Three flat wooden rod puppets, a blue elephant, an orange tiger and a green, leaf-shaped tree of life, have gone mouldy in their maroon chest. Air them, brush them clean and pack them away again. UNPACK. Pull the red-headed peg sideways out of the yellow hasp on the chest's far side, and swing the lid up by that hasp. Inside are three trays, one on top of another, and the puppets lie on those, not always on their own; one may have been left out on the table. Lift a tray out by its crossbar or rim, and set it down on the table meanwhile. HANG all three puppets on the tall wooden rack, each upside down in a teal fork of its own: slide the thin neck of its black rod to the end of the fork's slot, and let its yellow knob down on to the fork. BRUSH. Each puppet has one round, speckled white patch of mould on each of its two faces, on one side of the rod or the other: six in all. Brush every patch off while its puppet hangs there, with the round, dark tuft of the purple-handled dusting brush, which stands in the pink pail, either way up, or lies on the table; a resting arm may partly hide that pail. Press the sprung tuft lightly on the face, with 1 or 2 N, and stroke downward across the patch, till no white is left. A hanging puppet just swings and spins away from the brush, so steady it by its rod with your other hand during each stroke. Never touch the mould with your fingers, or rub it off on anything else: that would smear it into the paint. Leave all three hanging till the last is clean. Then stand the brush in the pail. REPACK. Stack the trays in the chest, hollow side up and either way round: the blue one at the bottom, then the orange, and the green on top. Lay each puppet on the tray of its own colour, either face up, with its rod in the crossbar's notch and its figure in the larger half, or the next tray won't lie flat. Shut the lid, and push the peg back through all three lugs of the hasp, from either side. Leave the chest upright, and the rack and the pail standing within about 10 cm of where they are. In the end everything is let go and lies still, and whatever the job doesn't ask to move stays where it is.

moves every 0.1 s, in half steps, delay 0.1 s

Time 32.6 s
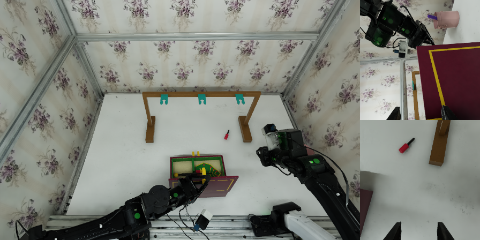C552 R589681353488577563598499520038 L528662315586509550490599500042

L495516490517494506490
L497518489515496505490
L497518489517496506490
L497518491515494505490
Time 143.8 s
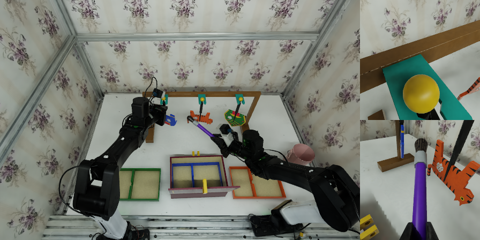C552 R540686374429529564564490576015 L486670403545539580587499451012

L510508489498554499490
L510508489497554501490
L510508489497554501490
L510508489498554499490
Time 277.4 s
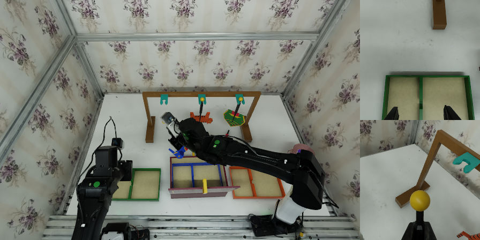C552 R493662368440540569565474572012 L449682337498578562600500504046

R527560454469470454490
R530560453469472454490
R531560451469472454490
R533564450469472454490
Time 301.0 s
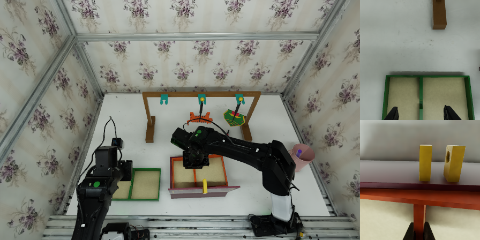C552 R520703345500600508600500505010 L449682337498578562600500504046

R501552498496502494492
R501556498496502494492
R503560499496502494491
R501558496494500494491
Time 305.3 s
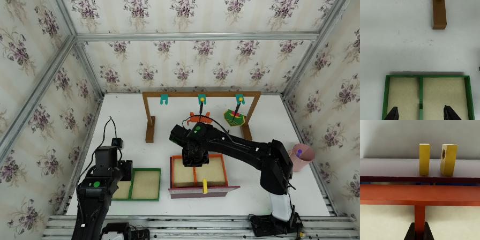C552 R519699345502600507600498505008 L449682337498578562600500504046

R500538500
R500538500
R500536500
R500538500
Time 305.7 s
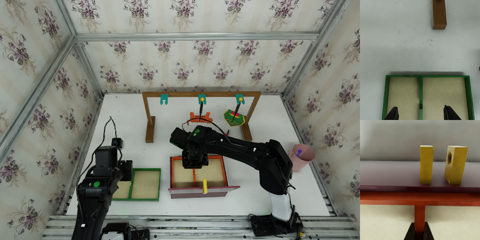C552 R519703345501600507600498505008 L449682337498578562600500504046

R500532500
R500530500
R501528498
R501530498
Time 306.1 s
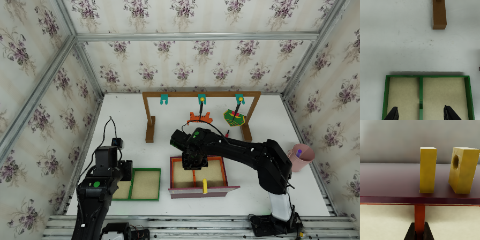C552 R519707345501600507600498505008 L449682337498578562600500504046

R501532498
R501530498
R501524498
R503520499
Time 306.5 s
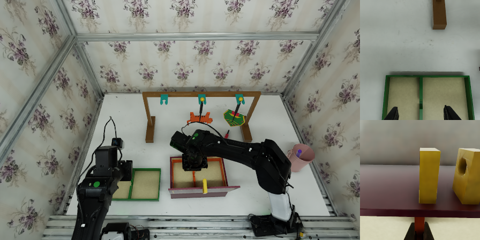C552 R519709345501600507600498505008 L449682337498578562600500504046

R503516497
R503514497
R503514497
R503512497
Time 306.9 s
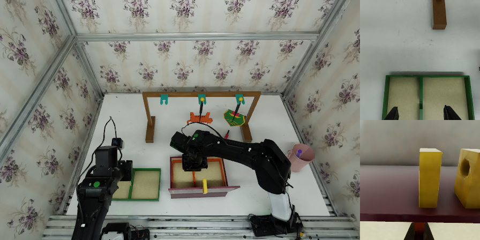C552 R519710345501600507600498505008 L449682337498578562600500504046

R503510497
R501506498
hold
hold
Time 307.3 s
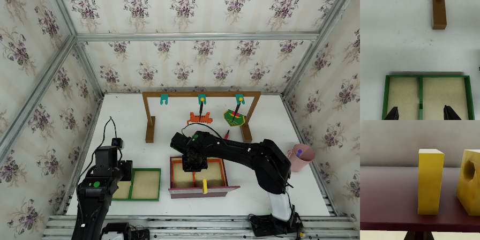C552 R519711345501600507600499505008 L449682337498578562600500504046

hold
R503502499501500498532
R502500501501500498532
R502500501501500498522
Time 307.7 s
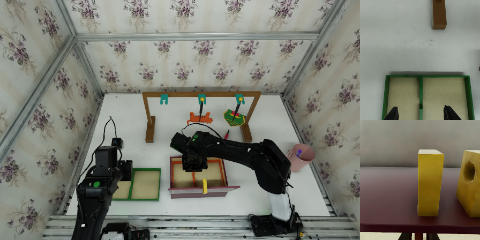C552 R519711345501600507600498505027 L449682337498578562600500504046

hold
hold
hold
R501462498
R501422498
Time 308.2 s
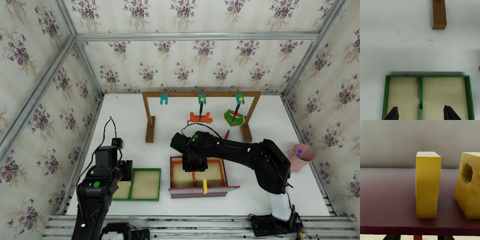C552 R520711345502600508600498505039 L449682337498578562600500504046

R499394510510500503500
R503384518520498504500
R517408526533498502500
R521420538544498506500
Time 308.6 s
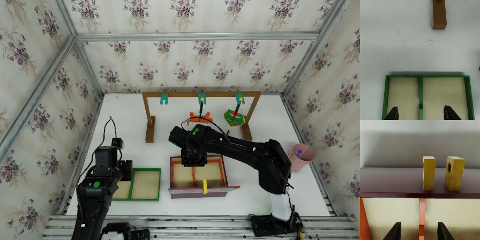C552 R519700347502599512600498504039 L449682337498578562600500504046

R518432548553496506500
R514444555556496508500
R503448562560496509500
R497446566563496512500
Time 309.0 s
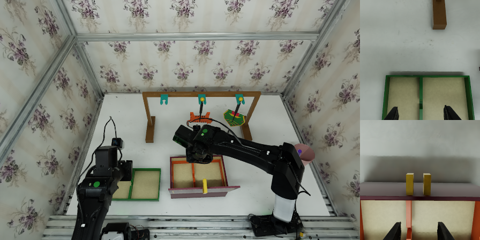C552 R524694352503595532600495505039 L449682337498578562600500504046

R495440568565496513500
R492434569567496515500
R490430570568496516500
R489426568569496514500
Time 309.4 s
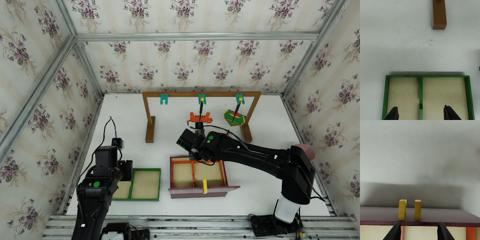C552 R526692360502583556600494506039 L449682337498578562600500504046

R489422568571498515500
R487416565570498516500
R490410564570500516500
R492404565572502517500
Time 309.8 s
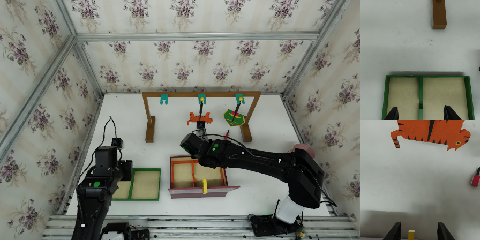C552 R527690368500565576599492507039 L449682337498578562600500504046

R492398563572504519500
R496394559572506519500
R495388555572506519500
R500384552571508521500
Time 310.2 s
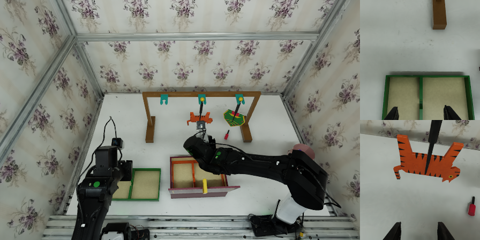C552 R526685375498541591599491507039 L449682337498578562600500504046

R506384548571510521500
R511390545572510519500
R509414530553508517500
R507428517537506516500
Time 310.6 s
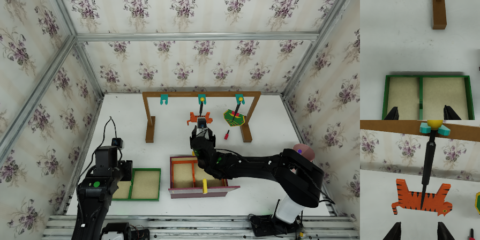C552 R527677382499513599600492503039 L449682337498578562600500504046

R506432508524504518500
R505446504518502516500
R503460503513502513500
R503466503511500512500
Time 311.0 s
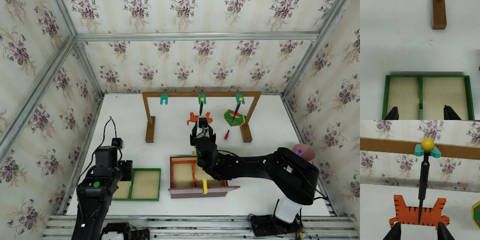C552 R527672383500504600600494500039 L449682337498578562600500504046

R503474503507500511500
R503480503506500508500
R502486501
R500490500
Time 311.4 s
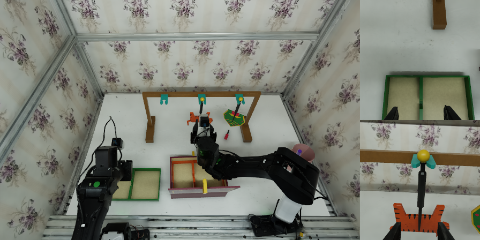C552 R527669384501500600600498499039 L449682337498578562600500504046

R498494499
hold
hold
R502498528504500501500
R501500555508500502500
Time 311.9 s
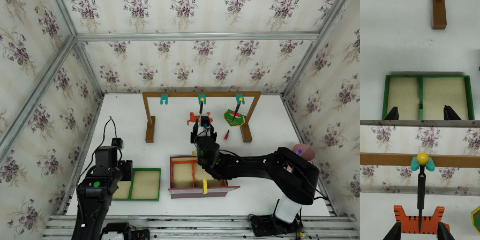C552 R527669384501499600600499499039 L449682337498578562600500504046

R501502576510500503500
R490508577508498501500
R483508553506494500500
R480502542504492499500
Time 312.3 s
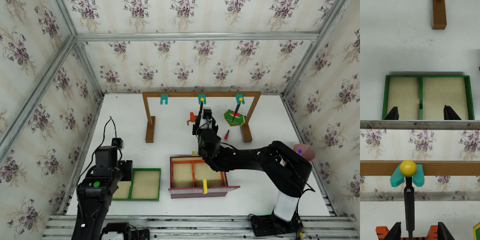C552 R530669395505496600600500495039 L449682337498578562600500504046

R482502536504494499500
R483504539
R484510529
R485504520
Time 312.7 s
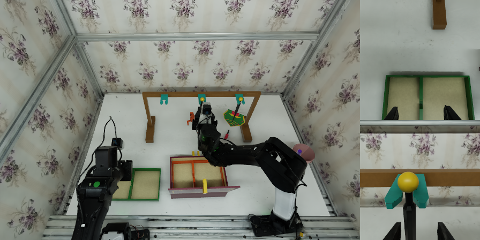C552 R530668400504493600600502496039 L449682337498578562600500504046

R484496516
R485488514
R488488511497496497500
R489496507496496494500
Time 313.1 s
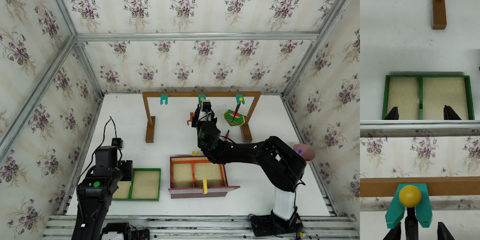C552 R529665402503492600600503497039 L449682337498578562600500504046

R490498505495496496500
R492494504
R492490504
R495488503
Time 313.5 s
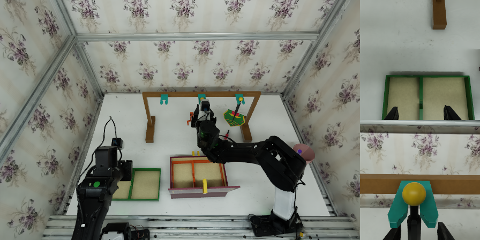C552 R529667402502494600600500498039 L449682337498578562600500504046

R495488503
R496488501
R497492501
hold
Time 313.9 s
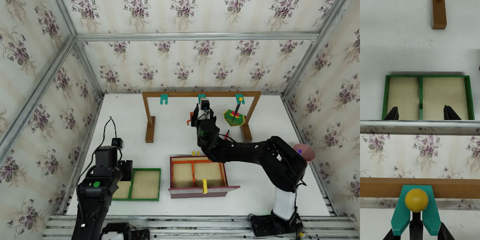C552 R528665403501494600600500499039 L449682337498578562600500504046

hold
hold
R500502500502500501462
R500500500502502501462
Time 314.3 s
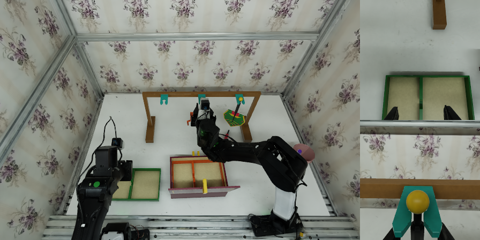C552 R528665403501494600600500499028 L449682337498578562600500504046

R500500500502500501484
R502502501500502500490
R500500500500502500490
R502502501500502500490
R499492497
R496484494
R496484494
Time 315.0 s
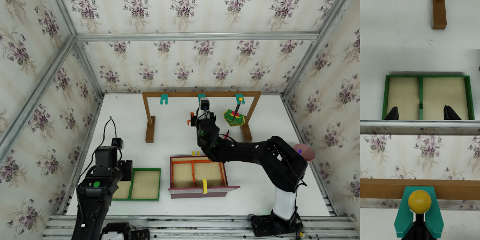C552 R528665403501494600600500499012 L449682337498578562600500504046

R496488494
R497492495
R497492495
R499490496
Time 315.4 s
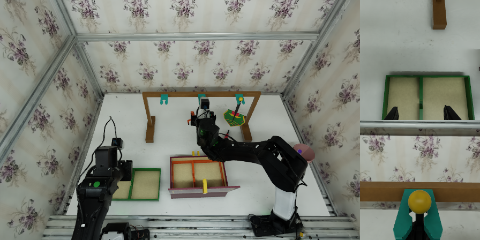C552 R528664403502494600600500498012 L449682337498578562600500504046

R499490496
R499494497
hold
R496502499
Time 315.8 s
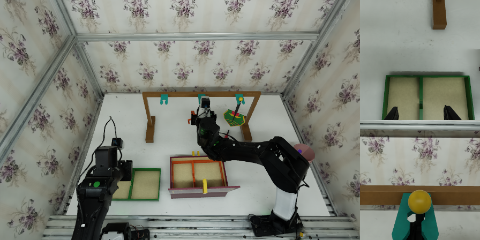C552 R528663403502494600600500498012 L449682337498578562600500504046

R496502499
R496502499
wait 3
R501502498
R500504494
R501504490
R502504488
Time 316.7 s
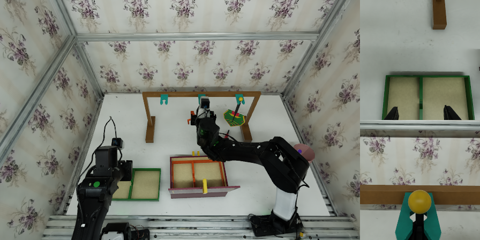C552 R528663402502494600600500498012 L449682337498578562600500504046

R505504485
R508506482
R508506475
R508508475
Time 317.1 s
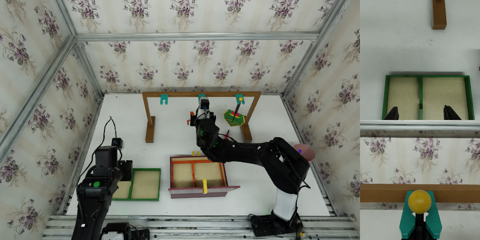C552 R527662401502494600600500498012 L449682337498578562600500504046

R508506475
R509506478
R510506482
R510506489
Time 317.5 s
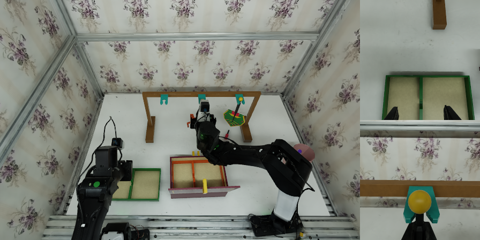C552 R527662397501494600600500499012 L449682337498578562600500504046

R511508493
R510508495
R508508494
R508508494
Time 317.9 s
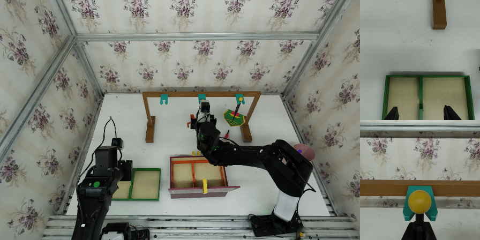C552 R528662397501494600600501499012 L449682337498578562600500504046

R508506496
R503502499
R502500501
hold
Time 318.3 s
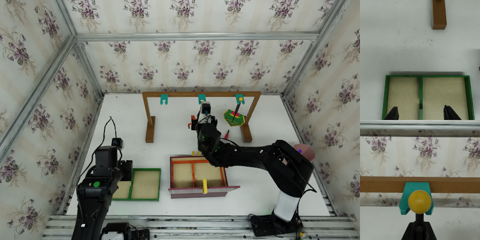C552 R528663396502494600600500498012 L449682337498578562600500504046

hold
hold
hold
R499496470497496495490
R496492442493490489490
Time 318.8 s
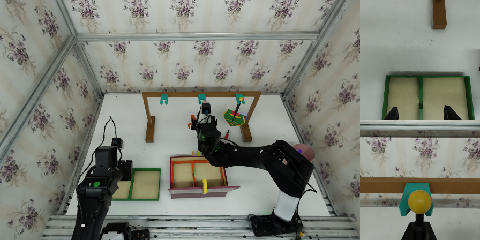C552 R528663396502494600600500498012 L449682337498578562600500504046

R494490441493490489490
R486490453485484482490
R482504471478480472490
R478518472469474460490
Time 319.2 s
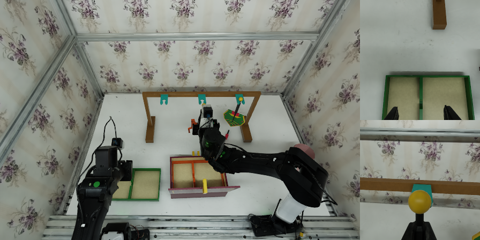C552 R528658387495496600600498505012 L449682337498578562600500504046

R474520471467470458490
R466518468465466459490
R465518466465464459490
R468524462462464461490
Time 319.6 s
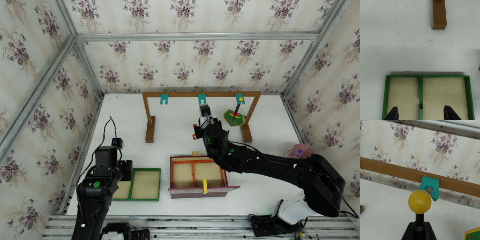C552 R527657383483510598597483518012 L449682337498578562600500504046

R471530459461464458490
R474536456461464458490
R475538454461462458490
R478542451460462460490
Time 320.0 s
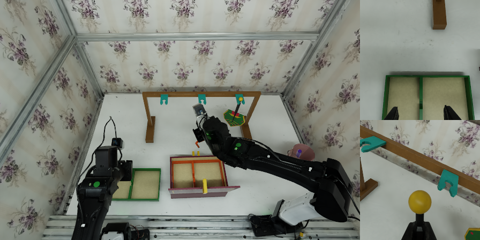C552 R523657378471529591588472537012 L449682337498578562600500504046

R481542448462464461490
R482544446462464461490
R482548444462464461490
R483556442462464461490
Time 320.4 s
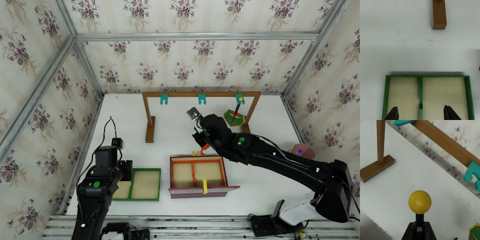C552 R521660372463548580575465556012 L449682337498578562600500504046

R483568442461464458490
R483578442460464455490
R486576441460464455490
R488572439459466457490
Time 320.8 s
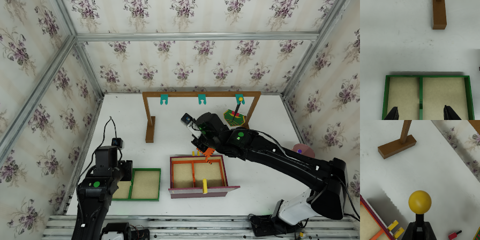C552 R519665365461565565559464572012 L449682337498578562600500504046

R491570438459466459490
R491572438459466459490
R493574437459464457490
R494574435459464457490
